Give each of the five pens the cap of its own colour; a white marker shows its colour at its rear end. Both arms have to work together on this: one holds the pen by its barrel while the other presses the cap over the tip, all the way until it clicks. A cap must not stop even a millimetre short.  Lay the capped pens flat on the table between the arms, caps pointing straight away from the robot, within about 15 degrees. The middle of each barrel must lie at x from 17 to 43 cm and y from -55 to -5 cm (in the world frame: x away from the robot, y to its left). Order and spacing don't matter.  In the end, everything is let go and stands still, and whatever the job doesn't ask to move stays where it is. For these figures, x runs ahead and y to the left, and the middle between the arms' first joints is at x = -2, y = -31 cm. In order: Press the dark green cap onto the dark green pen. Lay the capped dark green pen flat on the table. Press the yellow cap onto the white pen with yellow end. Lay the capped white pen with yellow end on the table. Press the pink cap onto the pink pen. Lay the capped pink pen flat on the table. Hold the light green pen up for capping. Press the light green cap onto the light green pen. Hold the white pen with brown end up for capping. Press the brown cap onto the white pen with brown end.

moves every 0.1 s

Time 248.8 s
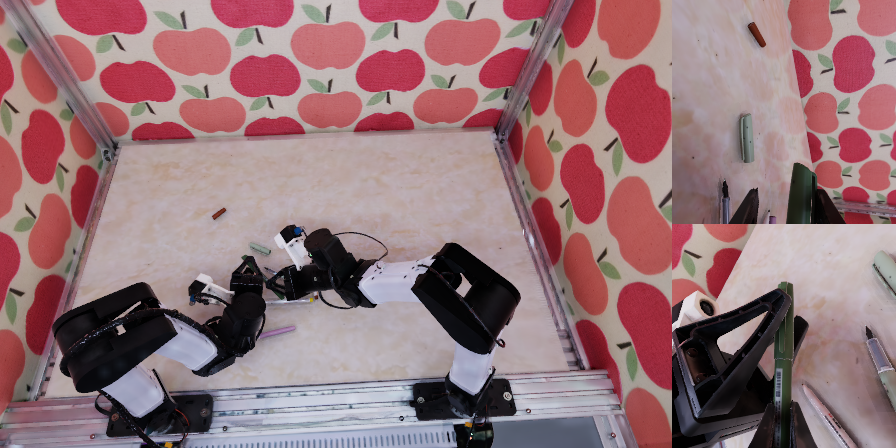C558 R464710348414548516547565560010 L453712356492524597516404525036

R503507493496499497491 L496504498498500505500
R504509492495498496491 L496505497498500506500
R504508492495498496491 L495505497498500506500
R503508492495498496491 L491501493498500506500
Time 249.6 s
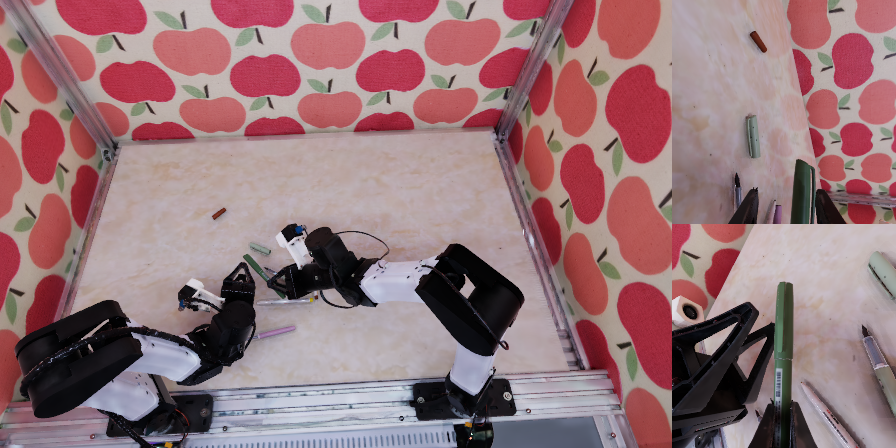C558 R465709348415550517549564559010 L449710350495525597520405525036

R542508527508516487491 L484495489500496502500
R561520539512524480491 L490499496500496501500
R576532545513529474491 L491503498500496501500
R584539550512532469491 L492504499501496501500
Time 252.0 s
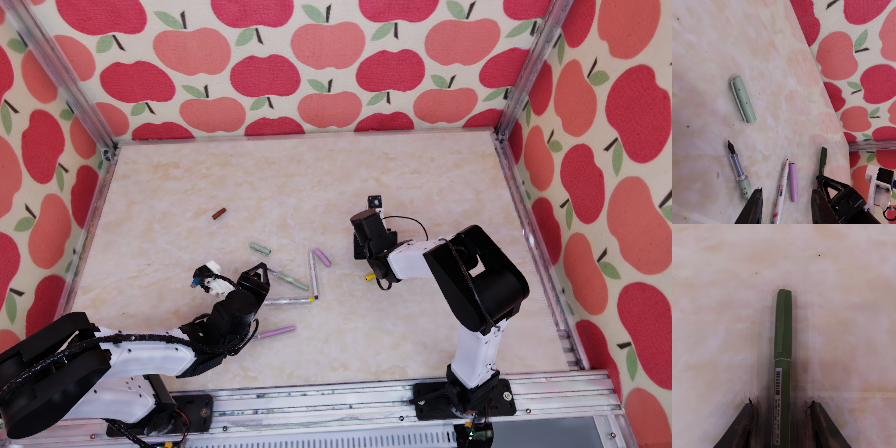C558 R526727389499568574600495506038 L462709352520538590547415525031

R502482498 L584520504487561539500
R504471499499497499500 L583525501492562543500
R504458501500494501500 L582522499496563542500
R510454504501484502500 L580519499503563541500
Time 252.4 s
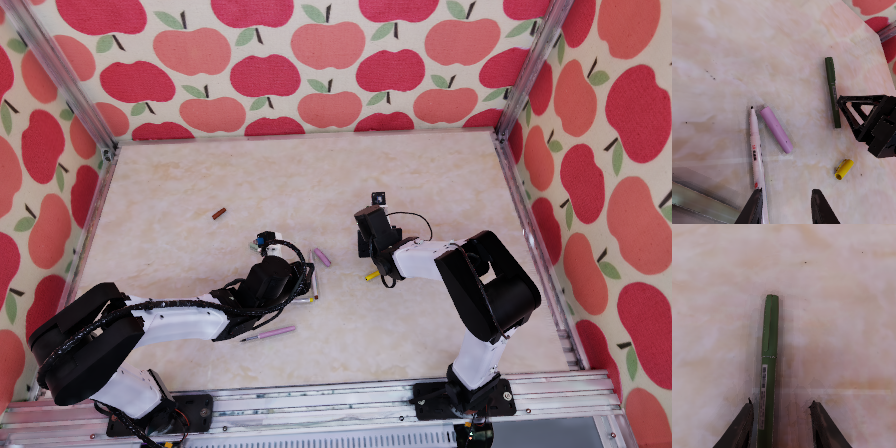C558 R529721389500568573599493507038 L487714356546558567582442494031

R515458503500475502500 L577517498508563539500
R524476499498461501500 L573517498514562537500
R528493494497449500500 L572516496518562534500
R523507488496444500488 L562514495519556528500
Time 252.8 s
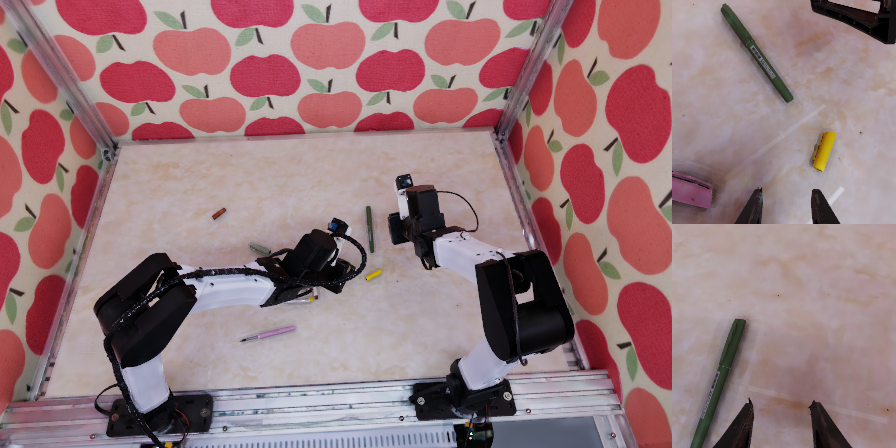C558 R544713393482568571595493531037 L511717360557569546577475441031

R513510485497442501488 L552511495519549522500
R497506485498450503492 L534508494514536515500
R487498488499458505500 L523504495510526510500
R482492489501471506500 L514501495506516505500
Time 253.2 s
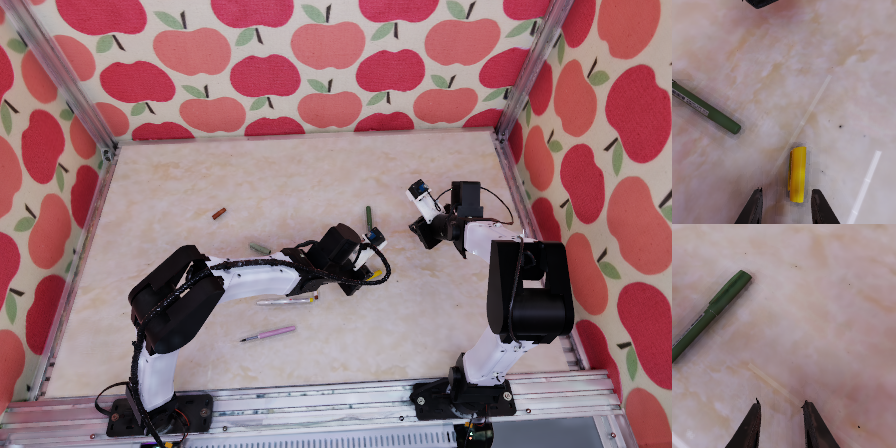C558 R549717391458571557576492565029 L521719360559572537556496418031

R482491490500481506500 L511499497503511502500
R484493490499488506500 L510499497501507500500
R487494492498492506500 L510498498501506499500
R489493494498494506500 L509498499500505499500
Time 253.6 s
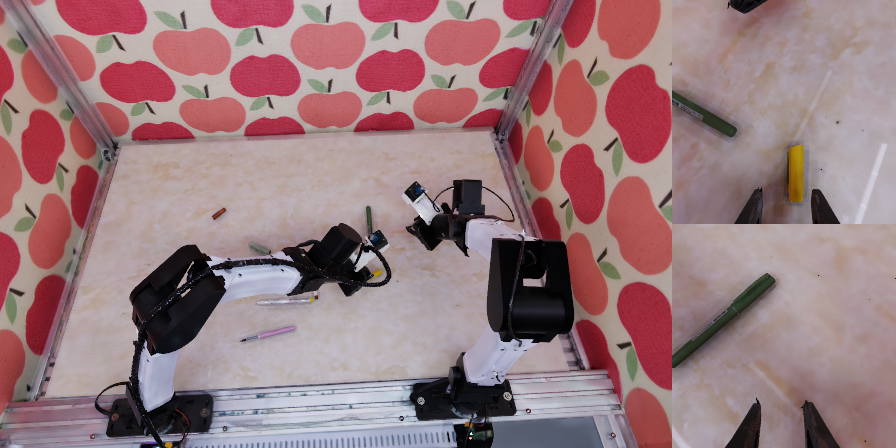C558 R547716390452570553569492572029 L521720359559573536553499415031

R489493495498495506500 L509498499500504498500
R491494496498496505500 L508498499500503498500
R494495497499497504500 L505498498
R496498498 L504498499
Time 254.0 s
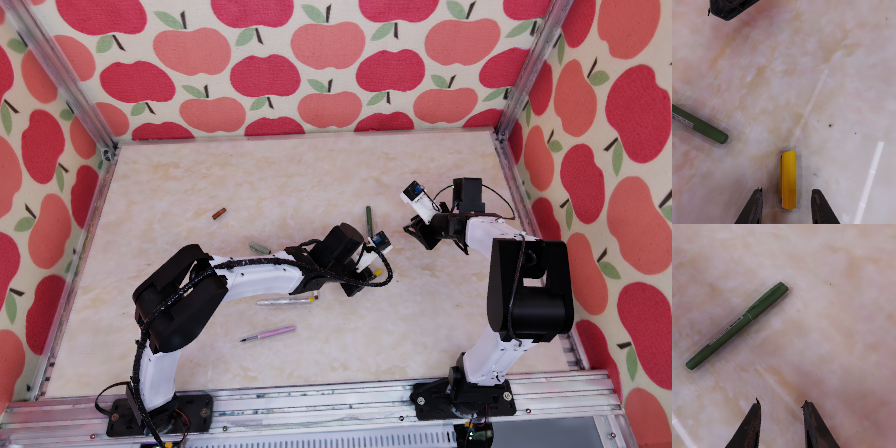C558 R545715389448568551567496575029 L523720359560572533550498413031

R498499499 L503497501
L502498502
L501498502
hold
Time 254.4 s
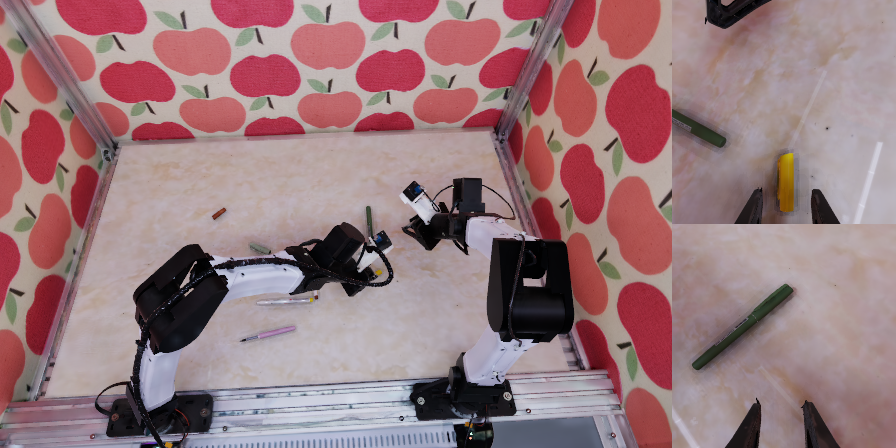C558 R544715388446568550566497575029 L524719359561572533550498413031

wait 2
L501499502
L502500503
L506501505
L509501507
L510505507
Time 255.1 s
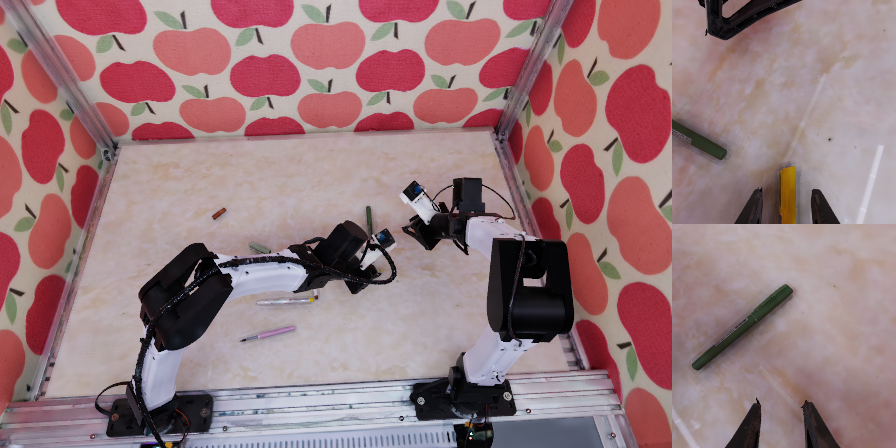C558 R544715388446568550566497575029 L526719360562571534550498413031

L508509505499501501500
L504516502
L502521500
L500520499
